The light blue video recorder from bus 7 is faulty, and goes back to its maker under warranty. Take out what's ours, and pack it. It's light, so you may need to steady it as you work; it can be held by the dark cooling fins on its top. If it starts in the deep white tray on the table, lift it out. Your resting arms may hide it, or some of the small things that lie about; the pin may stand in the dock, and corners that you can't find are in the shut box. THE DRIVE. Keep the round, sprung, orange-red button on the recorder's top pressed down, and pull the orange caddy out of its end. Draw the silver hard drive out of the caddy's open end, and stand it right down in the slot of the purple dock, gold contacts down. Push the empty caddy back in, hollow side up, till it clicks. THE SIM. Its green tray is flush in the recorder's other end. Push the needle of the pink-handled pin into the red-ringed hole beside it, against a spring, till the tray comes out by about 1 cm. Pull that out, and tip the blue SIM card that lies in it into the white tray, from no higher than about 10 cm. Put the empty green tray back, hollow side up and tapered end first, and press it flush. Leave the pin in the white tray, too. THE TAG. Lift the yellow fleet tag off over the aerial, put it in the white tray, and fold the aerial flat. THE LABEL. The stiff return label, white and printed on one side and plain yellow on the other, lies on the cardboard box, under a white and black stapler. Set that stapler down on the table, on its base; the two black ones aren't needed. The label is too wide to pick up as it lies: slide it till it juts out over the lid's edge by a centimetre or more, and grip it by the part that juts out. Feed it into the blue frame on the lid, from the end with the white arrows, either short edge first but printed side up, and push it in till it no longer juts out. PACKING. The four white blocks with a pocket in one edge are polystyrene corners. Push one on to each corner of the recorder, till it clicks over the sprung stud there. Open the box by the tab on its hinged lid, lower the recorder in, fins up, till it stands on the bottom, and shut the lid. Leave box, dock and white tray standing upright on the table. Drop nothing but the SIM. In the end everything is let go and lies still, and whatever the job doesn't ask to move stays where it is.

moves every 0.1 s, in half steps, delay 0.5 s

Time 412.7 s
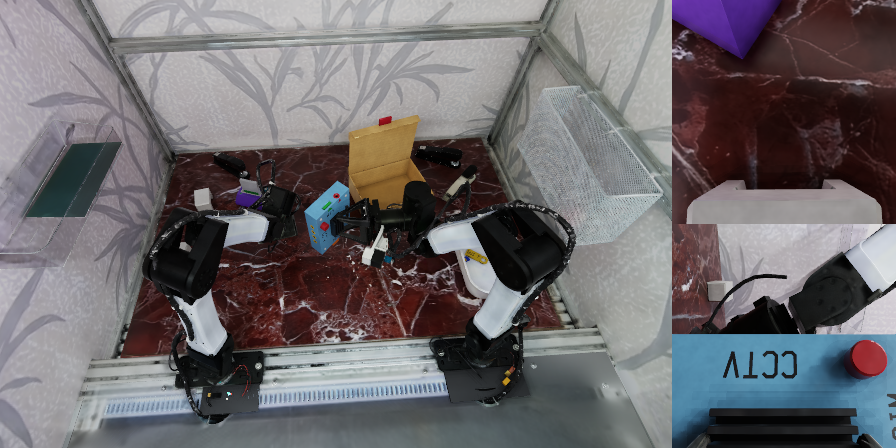C555 R497671366400504494497400495064 L451713393486582555597500525066

L539334478500532500490
L536342464498534502490
L531344447498536502490
L529340437500538500490
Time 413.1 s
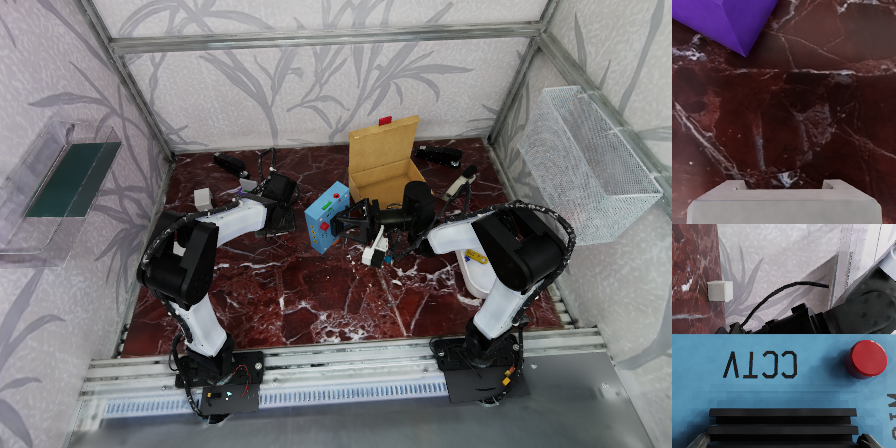C555 R497671366400504494497400495064 L454698393489586551598502518066

L526342423502542500490
L524346413502544498490
L527354401506550498490
L529360393508556496490
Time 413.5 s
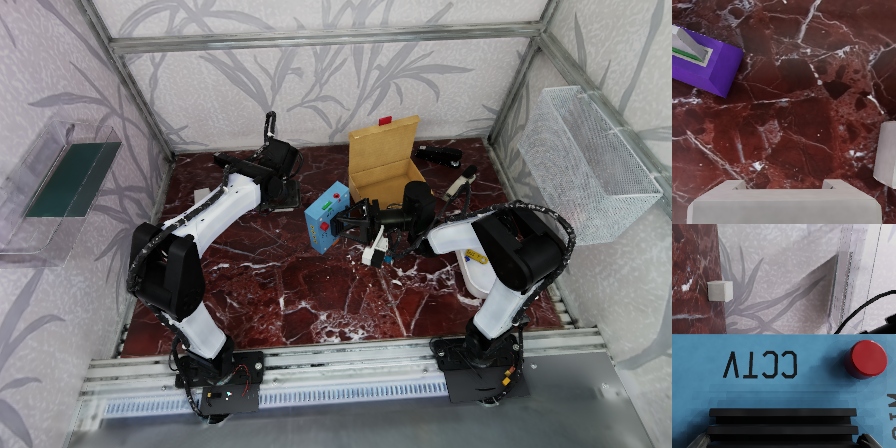C555 R497671366400504494497400495064 L460674392497585552600501504066

L538376384514564493490
L546386380521568489490
L544438380520568491490
L543478386518566491490
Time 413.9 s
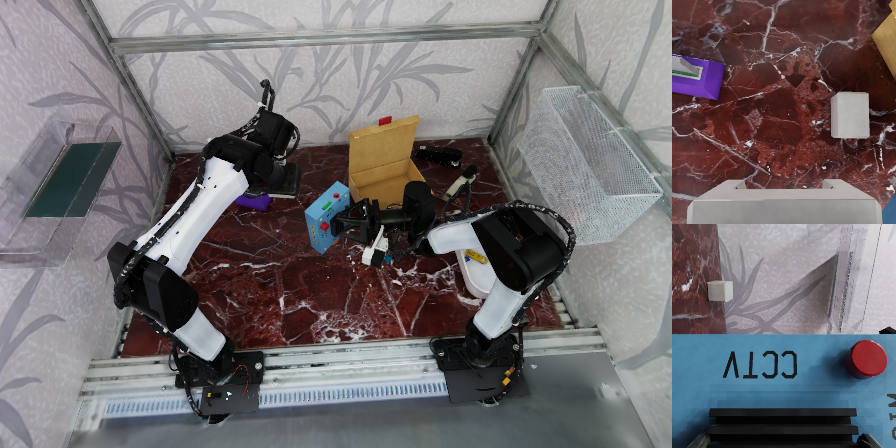C555 R497671366400504494497400495064 L465651383509585553599499484066

L534524412514552495490
L535546442510542494490
L537542484510526494490
L537530512510516494490
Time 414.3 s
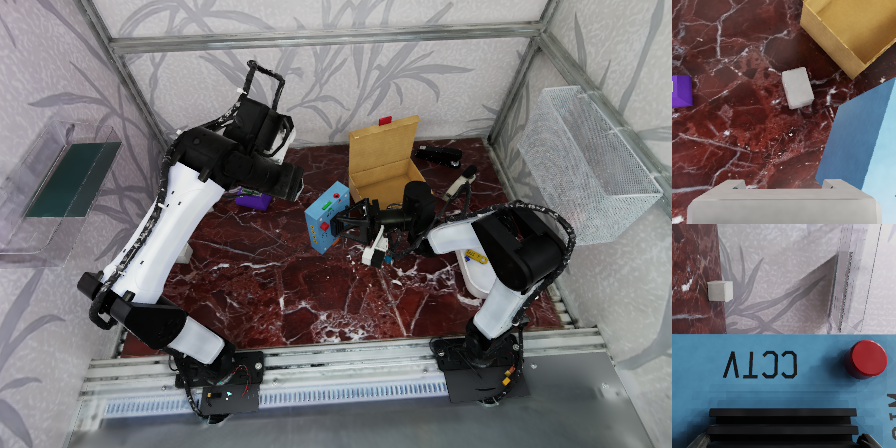C555 R497671366400504494497400495064 L471635366529581552589497455066

L533504522512510493490
L527490519512508491490
L523484513512506491490
L520484511512506491490
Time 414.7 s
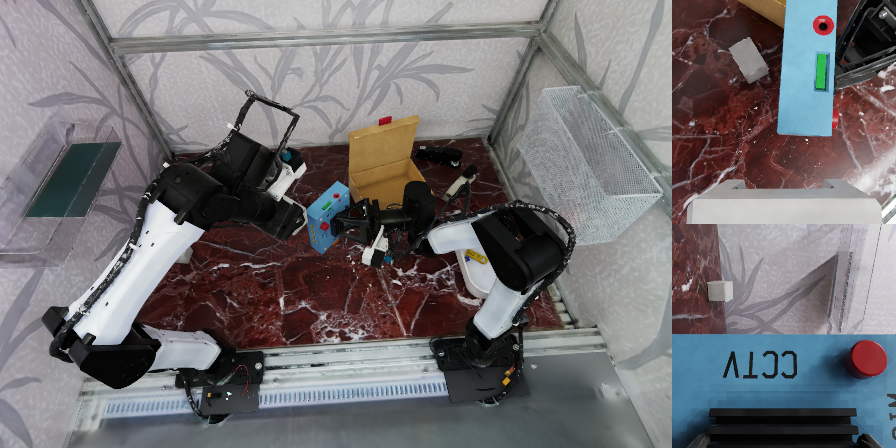C555 R497671366400504494497400495064 L473644351537583543578498437066

L518486509510506492490
L516486509510506492490
L514486507508504492490
L510488504506502494490
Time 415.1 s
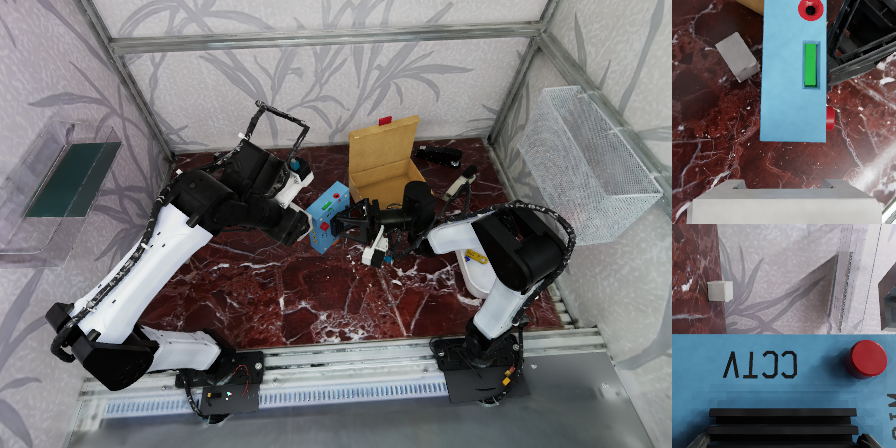C555 R497671366400504494497400495064 L475647353538582542576498435066

L504490500504502496490
L500492498
L498496498
hold
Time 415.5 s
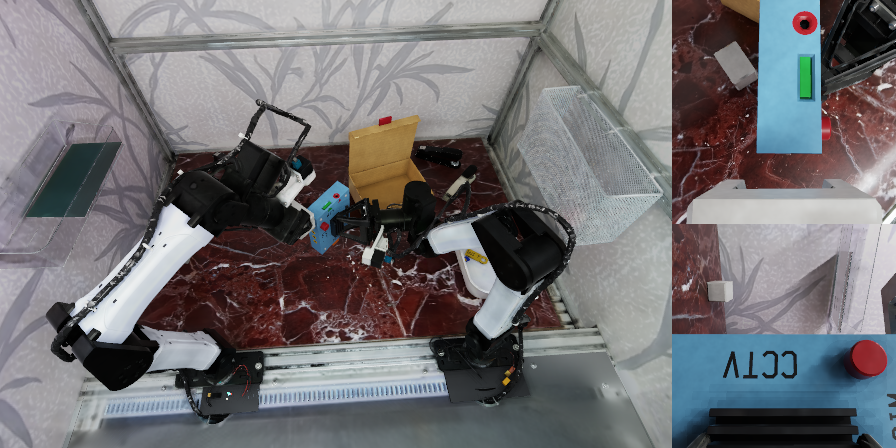C555 R497671366400504494497400495064 L476646354540580544575499434066

hold
hold
hold
hold
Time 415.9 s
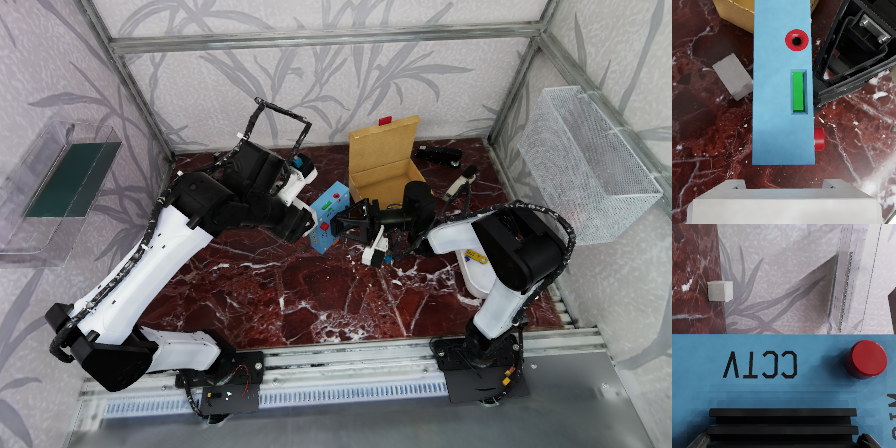C555 R497671366400504494497400495064 L477645354542579545574499433066

L502508506502498500490
L505514512
L509520514
L511518515504498502490
L515514521
L519512525
R500498500 L524508535
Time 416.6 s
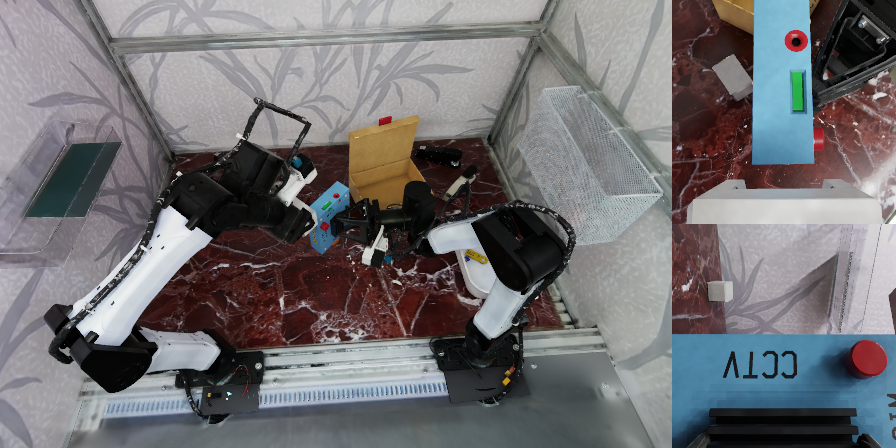C555 R497671366400504494497400495064 L477646354542579545574499433066

R500496500502500500490 L530506541
R500486496506498504490 L523518529498498504490
R498474494510498506490 L511524519498498504490
R496466494514496509490 L502530508496498504490
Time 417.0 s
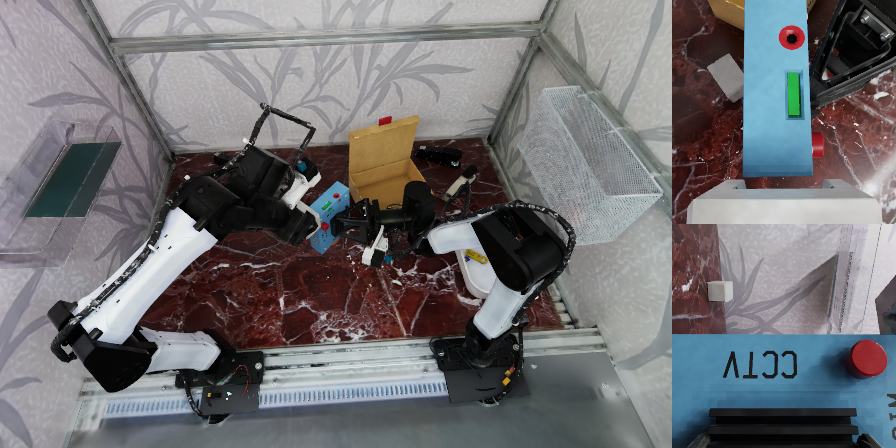C555 R497671366400504494497400495064 L479648356542579545574499433066

R494458492516496509490 L498546502494498508490
R494458492516496509490 L494544500492498510490
R496458492518496511490 L494542498490498510490
R496454492520496511490 L494538498490498510490
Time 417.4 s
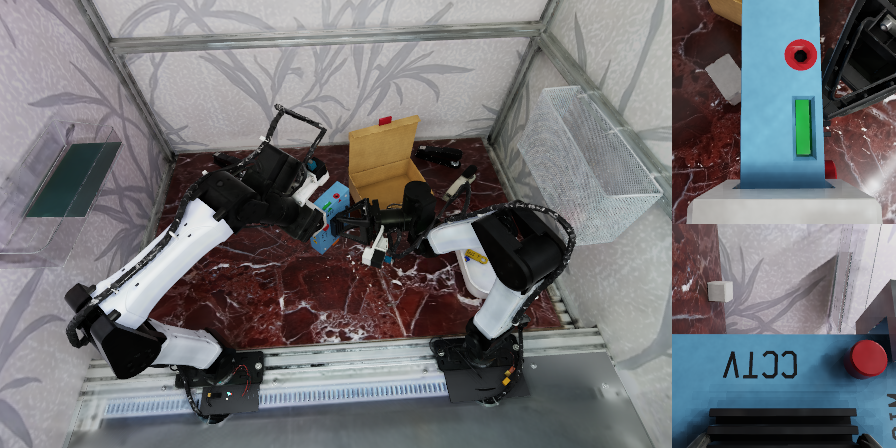C555 R497671366400503494497400494064 L482653359539581543574500433066

R496454492520496511490 L494538496490498510490
R494454492520496511490 L496538496490498510490
R494452492520496511490 L494536498490498510490
R496454492520496511490 L494536498490498510490
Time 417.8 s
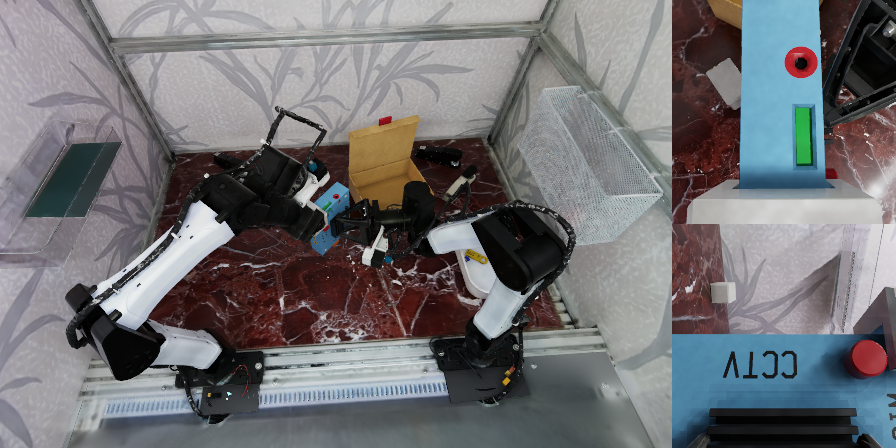C555 R497671366400504494496400496064 L482654360540580545574500433066

R496454492520496511490 L494536498490498510490
R496456494518496511490 L494538496490498510490
R496460494518496511490 L492540496487498511490
R496466496516496509490 L490546494485498513490
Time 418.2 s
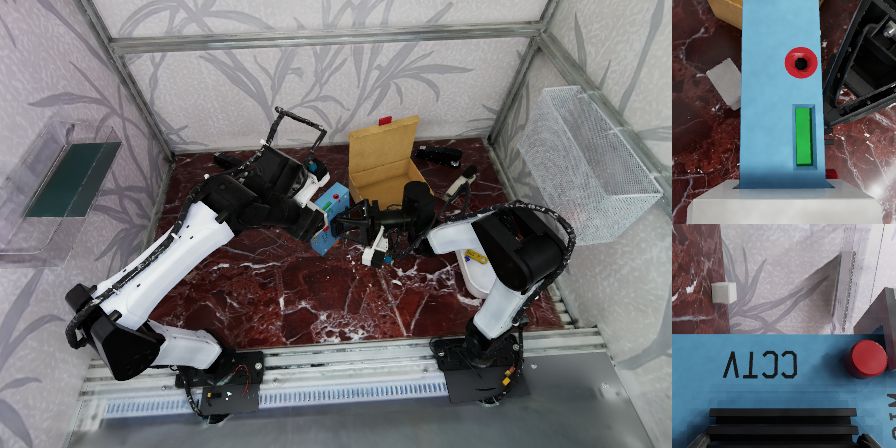C555 R497672366400504494496400496064 L482654360540580545574500433066

R498468496514496509490 L490548496485498513490
R498470496514496509490 L490548494485498515490
R498470496514496509490 L490548494485496515490
R498470496512496509490 L490548494485496515490
R498472496512496507490 L490550494483496515490
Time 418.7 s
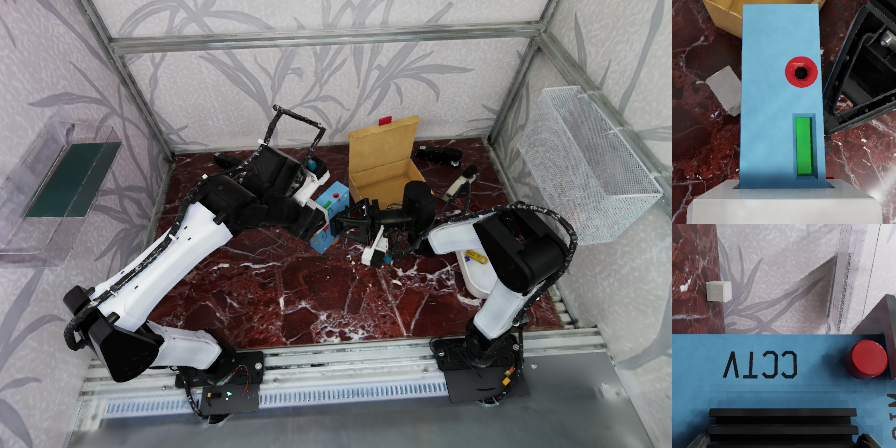C555 R496670366400503494497400494064 L483652360542578546574500433066

R498474494512496507490 L490552494483498515490
R498476494512496507490 L490554494481498515490
R500480494510496506490 L490556494481498517490
R500482494510496506490 L492558494481498517490
R500482494510496506490 L492558492481498517490
R500484494510496506490 L490558494481498517490
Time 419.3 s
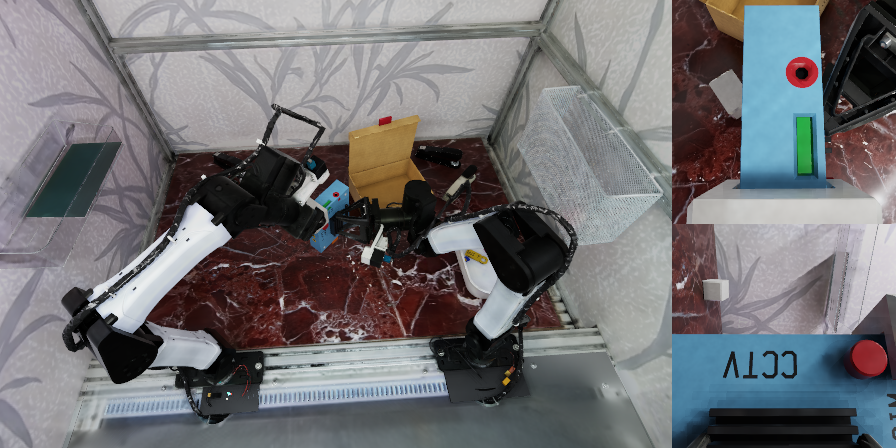C555 R496669366400503495498400493064 L483651360542577548574501433066

R502496498504498502490 L490542496485498513490
R504510500498500498490 L492528496490498510490
R504516502496502498490 L492530496488498509490
R506522504494502496490 L494534498488498509490
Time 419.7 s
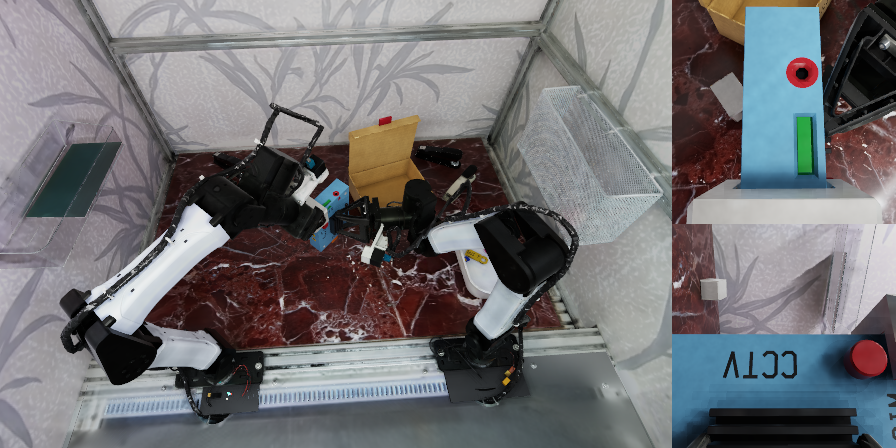C555 R496668366400503494498400493064 L483651360543577548574501433066

R506524504494502496490 L494536498487498511524
R506524504494502496490 L494536498487498511524
R506524504494502496490 L494536498487498511521
R509558522482514489490 L490526500492496510500
R511578529475518485490 L482522505493494512500
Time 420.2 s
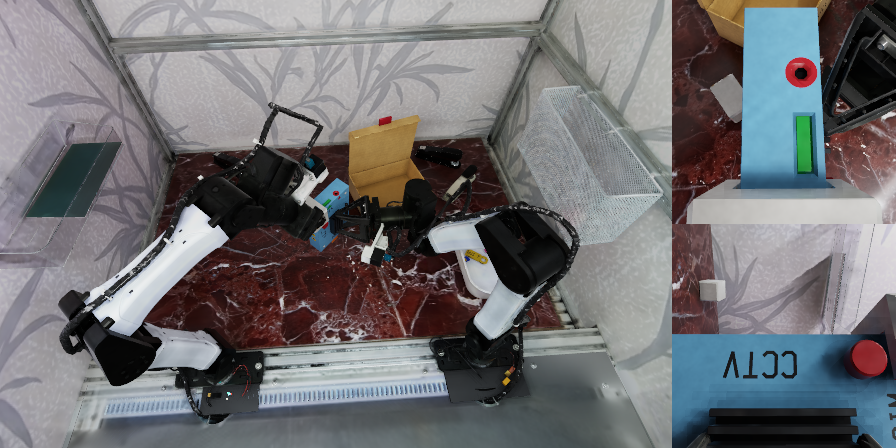C555 R496668366400502494498400493064 L483650360543576548574500433066

R511578529475518485490 L482522505495494512500
R511576529475516485490 L476530497491494514500
R509570526477516485490 L470530491489494516500
R505558524479514487490 L461496472489498512500
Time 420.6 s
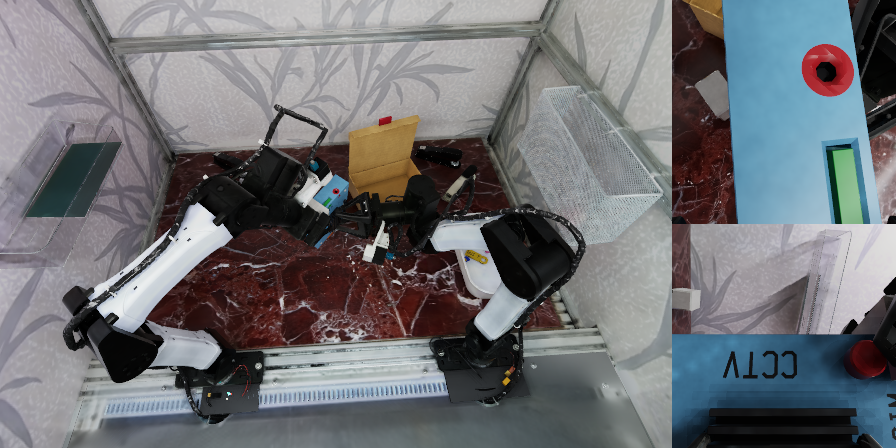C555 R495661363401498487504401483064 L484652359545578544572498431089

R505544522482514489490 L454458456494502508500
R505532518486512491490 L448408449504502498500
R501520512490508494490 L446364449517502489500
R500510500490500496490 L460386460517502487500
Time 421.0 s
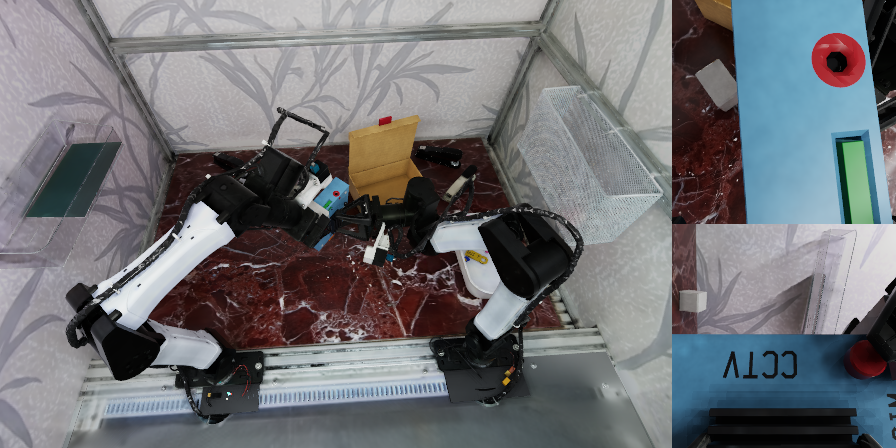C555 R496665363401499488502401487064 L483656359540582542573499432089

R500502490490494500490 L475430471510504490500
R532482500480496503490 L491482470502520502500
R564464509470498507490 L502500468502536510500
R597432525457506512490 L488506493503548516500
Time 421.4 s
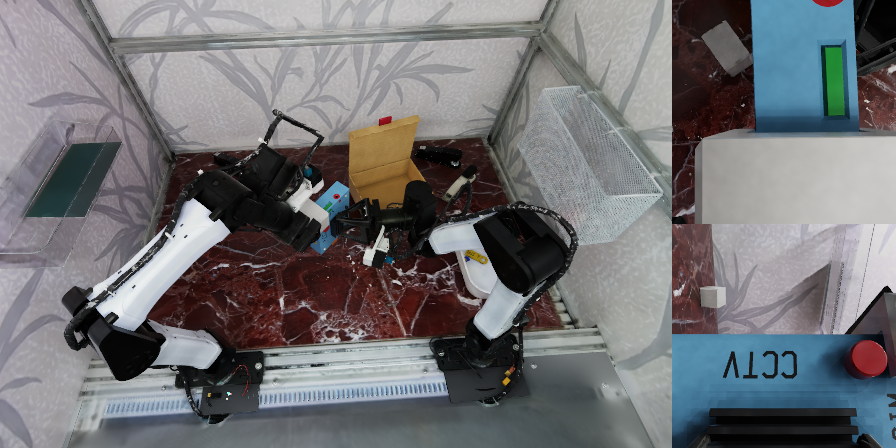C555 R497670365400503493498400493064 L476649354536584540574500433089

R611396529451512520490 L471510521503558522500
R603362521455514526490 L481528569501562522500
R592350510457512528490 L505538598499570520500
R558350493471508527490 L525552611499572512500
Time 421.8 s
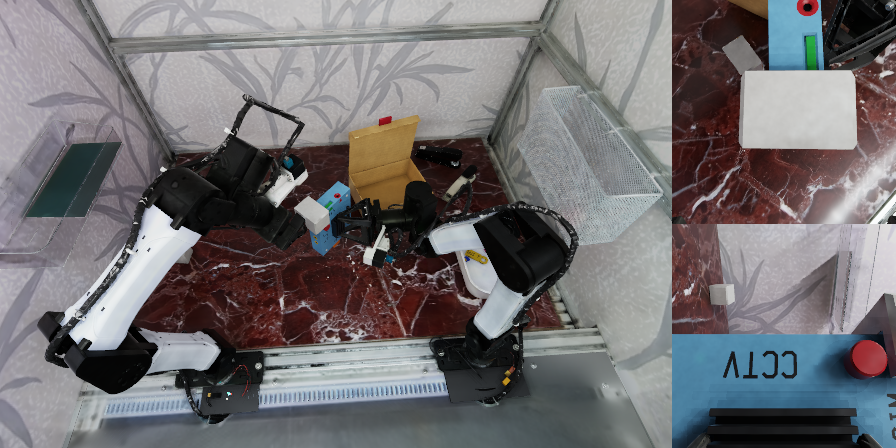C555 R500671368400504496496400504064 L471643350537583542571503430089

R535354484485504525490 L531558616500570506500
R499364472503500522490 L529560611502566496500
R480370467519500519490 L531558614506562490500
R470390467525500515490 L531568610509558486500
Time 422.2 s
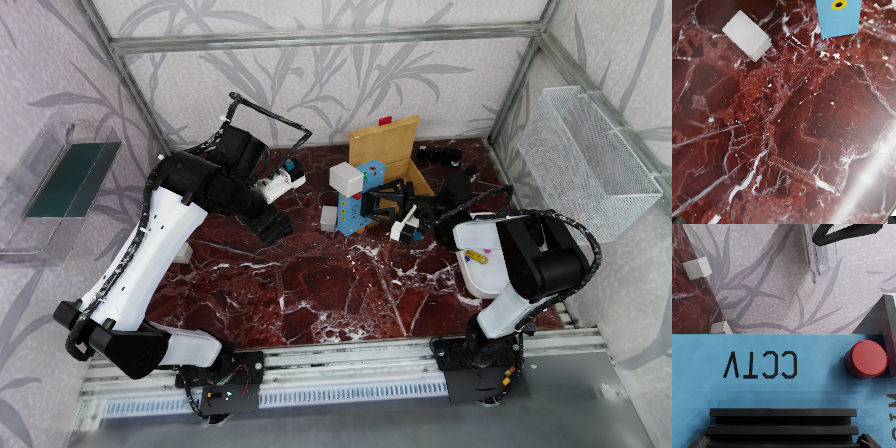C555 R519657376401494510508404527064 L465650360531590530554509416089

R467404468525500513490 L531576606507556484500
R481432487516504511490 L537584598507550480495
R490452502508506508490 L542588594507546478495
R498464508504508508490 L555586575505538478500
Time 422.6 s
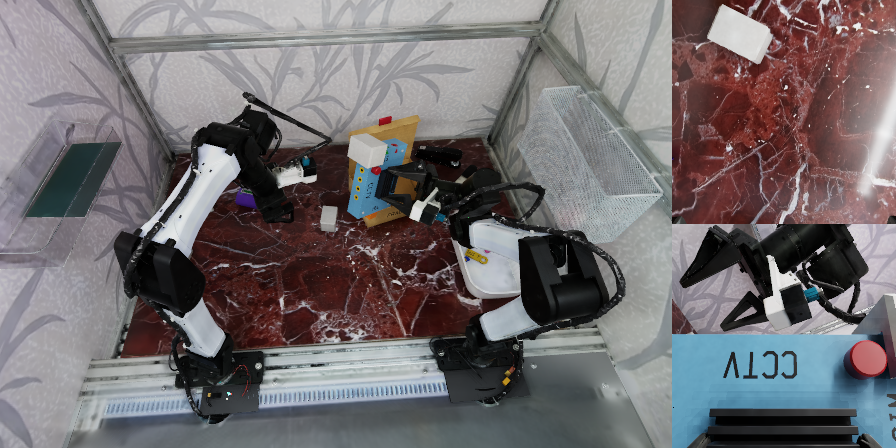C555 R522640373402486511517406530064 L466666379530594513528504404089

R498464508504508508490 L567578561505532478500
R498462506506508508490 L580554538505526480500
R498464506506508508490 L589534522505520480500
R500466504506508506490 L594508506505518482500
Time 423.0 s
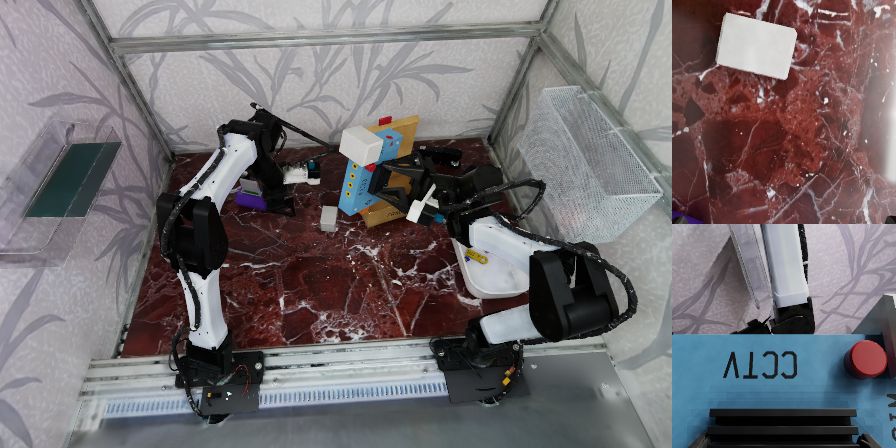C555 R518632368402483506518404522064 L467686395534594502506500400084

R502476502506506506490 L590496498503516482500
R500486500 L564486499503510484500
L542482500501504484500
L528480501499502486500
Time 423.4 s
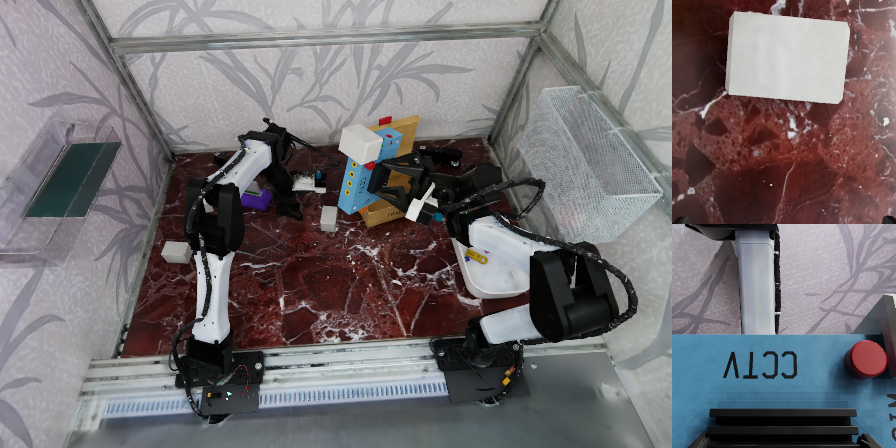C555 R518631369402482507520405522064 L473702402536593496495498400084

L524480501499502486500
L524480499499502488500
L524482499499502488500
L520484497498502490500
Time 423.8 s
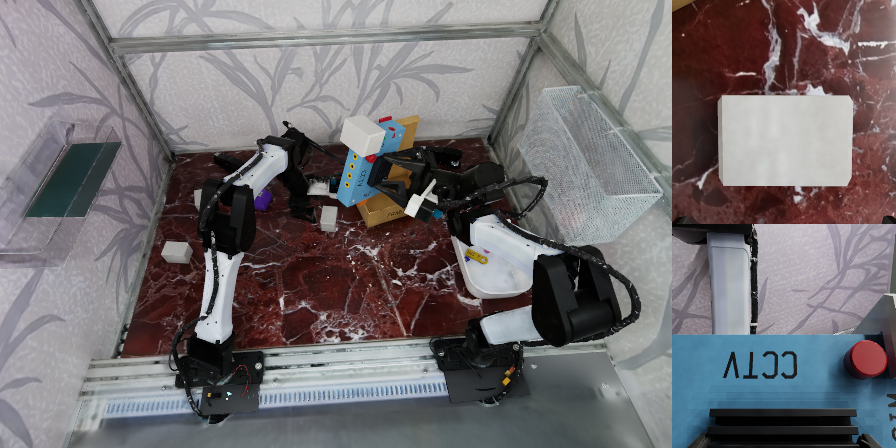C555 R518628369403479510523405520064 L482704402538592496488500401084

L514490495496500492500
L506496494
L502500496
R500504500
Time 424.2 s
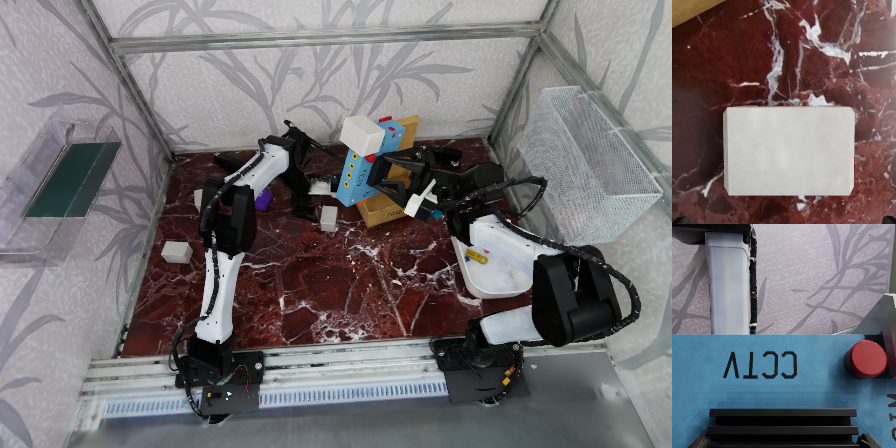C555 R518628369403479510523405520064 L483703403540591496488501401084

R500504502
R500504502
R500504502
R500504502
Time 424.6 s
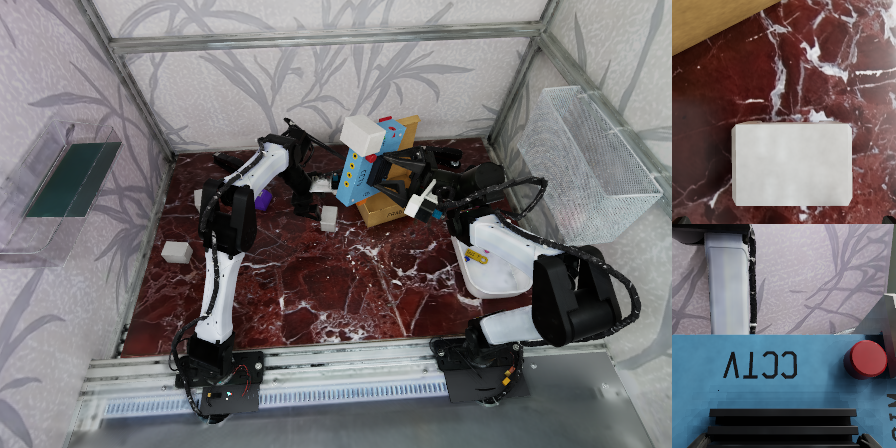C555 R518627369403478510523405519064 L484701402544590495487501401084

R500504500
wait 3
L512520503504500500500
L522540505506498500500
L524554501
L526560495
L520552497502500502500
L514548499
L508542498500498504500
L504538494
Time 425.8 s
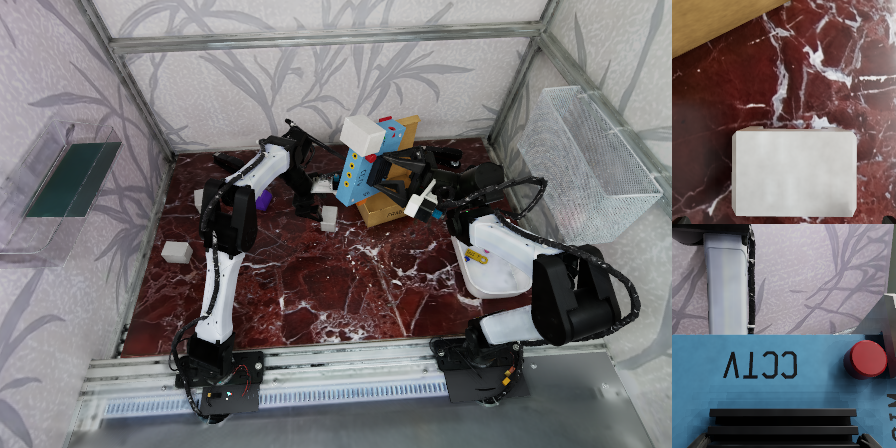C555 R518628369403478510523405519064 L486705402545589495488501401084

L502530496
L498524496
L496520496
L496518496
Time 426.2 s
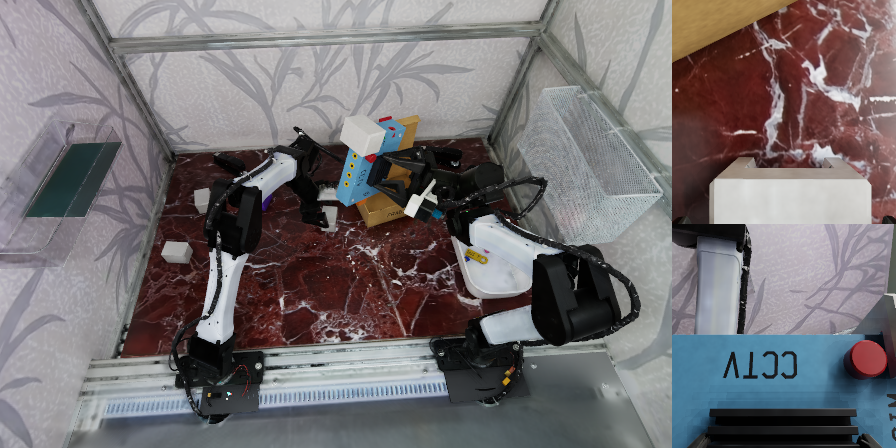C555 R518628369403478510523405519064 L490710401545589495488501401084

L496518496
L496514496
L498510498
L498506498
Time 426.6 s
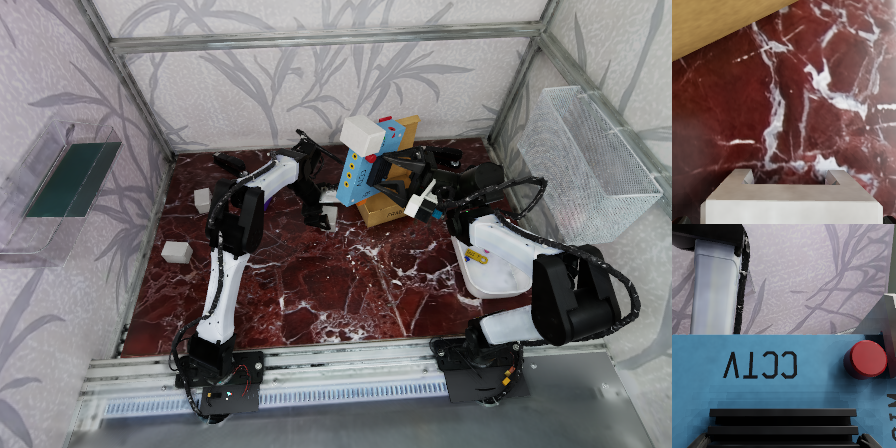C555 R518628369403479509523405519064 L490711401545589496489501401084

hold
hold
L500498500500502500460
L500498500500502500460
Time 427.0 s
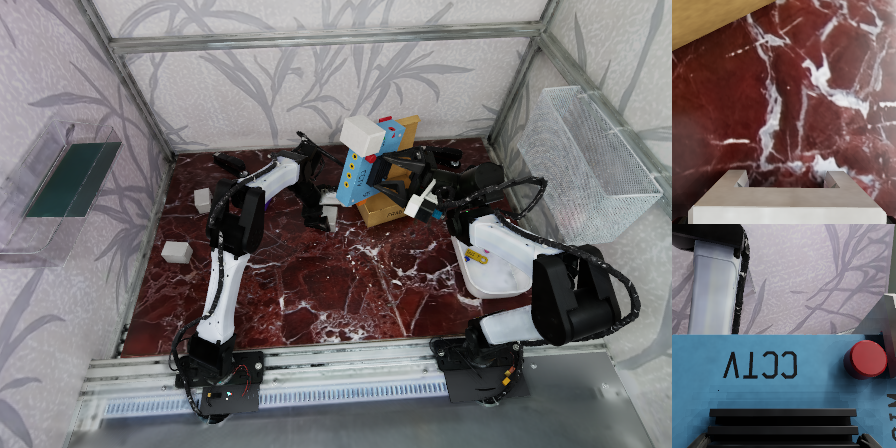C555 R517628369403479509523405519064 L490713401544590495489500401084

L500498500500502500460
L500498500500502500460
L500496500500500500460
L502496502
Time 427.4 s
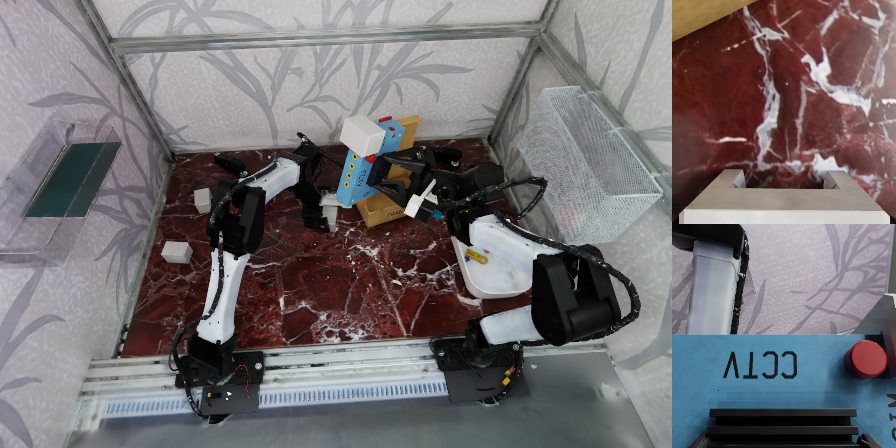C555 R517628369403479509523405519064 L490714401543590496489500401066

L502496502
L502496502
L502496502
hold
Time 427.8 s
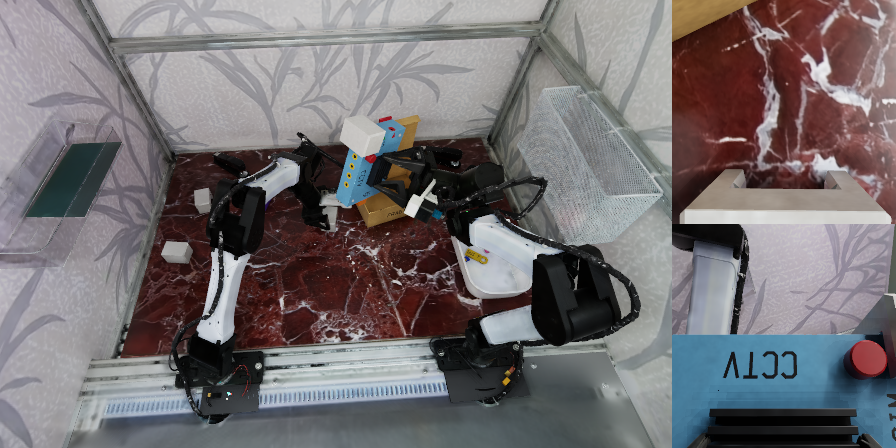C555 R517628369403479509523405519064 L490714401543590496489500401066

hold
hold
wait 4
L490468506502502496490
L482438509506504494490
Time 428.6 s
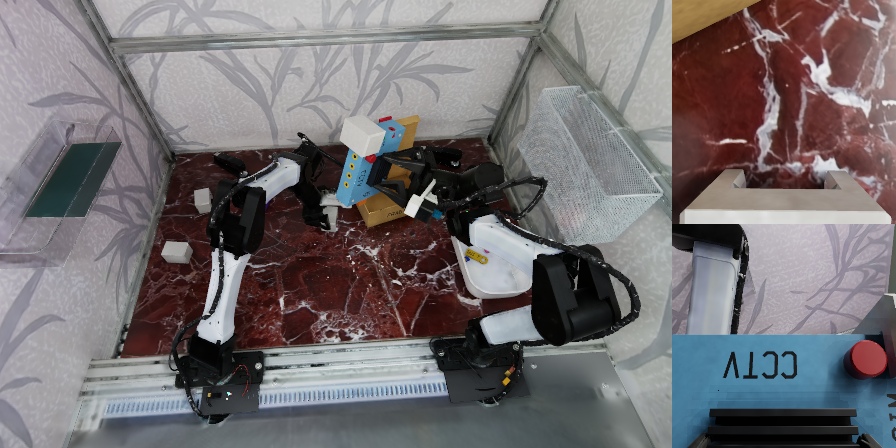C555 R517628369403479509523405519064 L490714401543590496489500401066

L446414531512498491490
L411400554521490487490
L398368547527482487490
L404336533535478488490
L448316490539478490490
L478320451536478492490
L498342422532474494490
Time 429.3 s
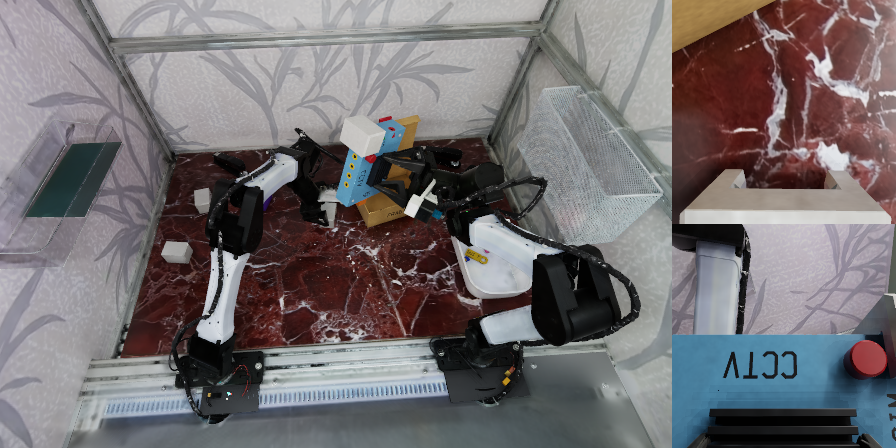C555 R517628369403479509523405519064 L485709404543590497490502401066

L504360418530468491490
L508376410531462485490
L510384410533458482490
L515388405538452468490
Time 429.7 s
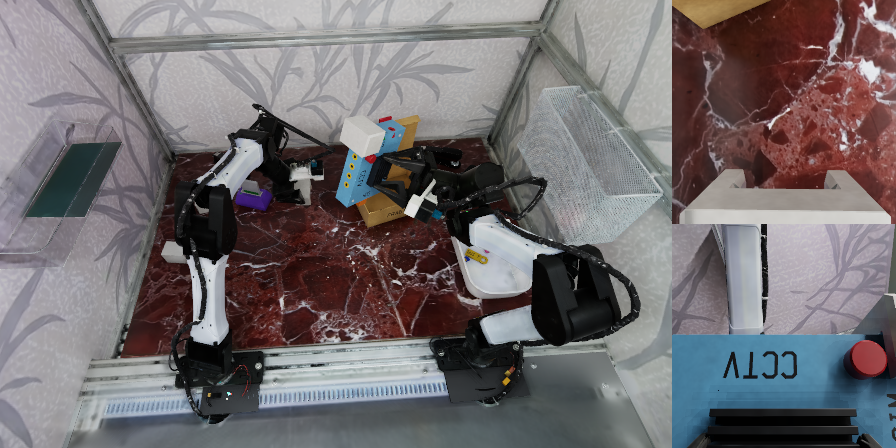C555 R517628369403479509523405519064 L471685406546587518503518402066

L519388405542448456490
L521402399541448434490
L525406399542450418490
L528420413539458400490
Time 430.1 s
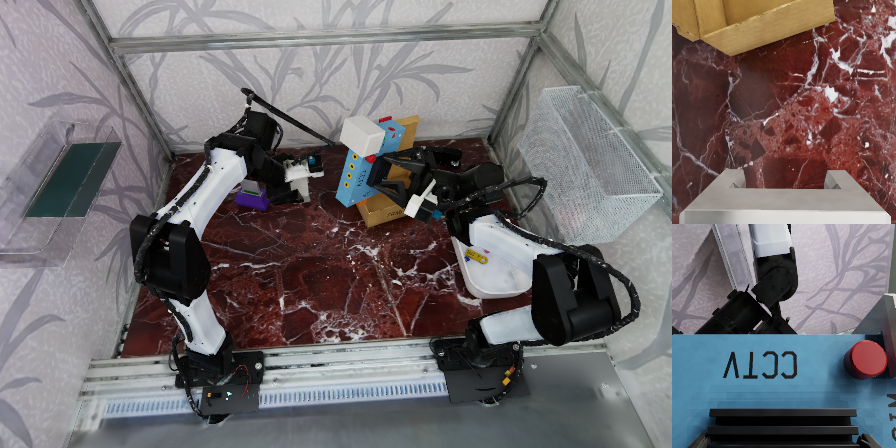C555 R517628369403479509523405519064 L473665388546582535516531406066

L535418432535466388490
L536418458532476381490
L539412472528486377490
L535410488530494383490
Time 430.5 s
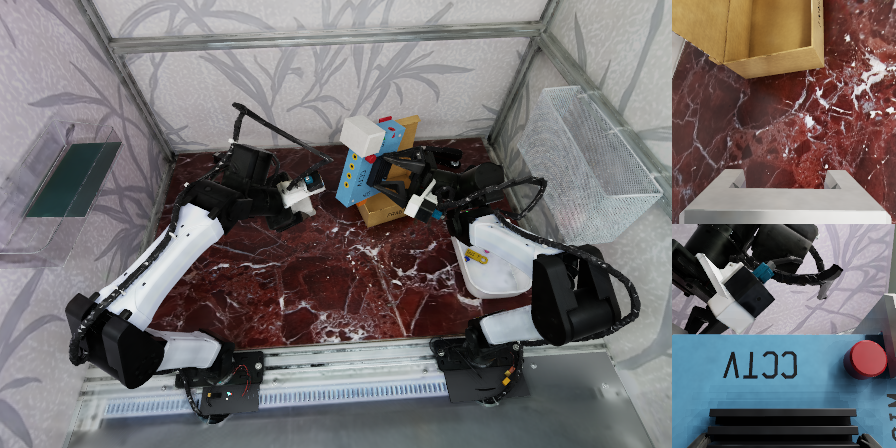C555 R517628369403479509523405519064 L477655365553564556540539417066

L530406493531500389490
L525428511526498413490
L523450521521498433490
L519442527518498451490
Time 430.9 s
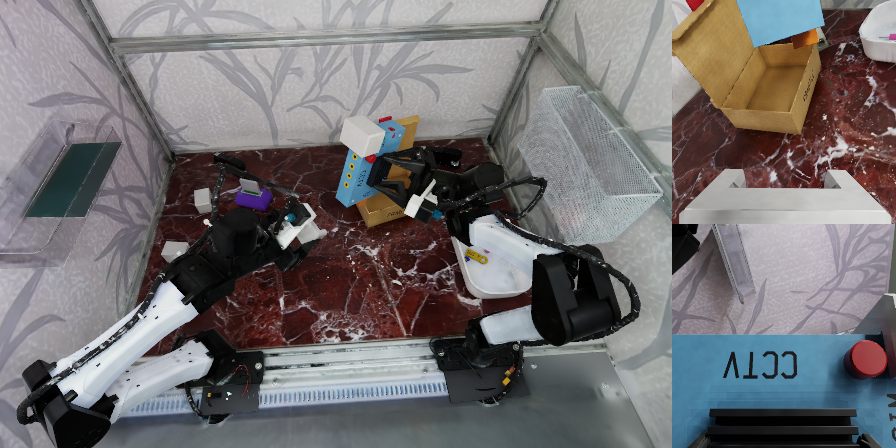C555 R517628369403479509523405519064 L483654351569530566562523425066

L517430527520498461490
L505420514520498467490
L496414504521498471490
L492416500521498473490
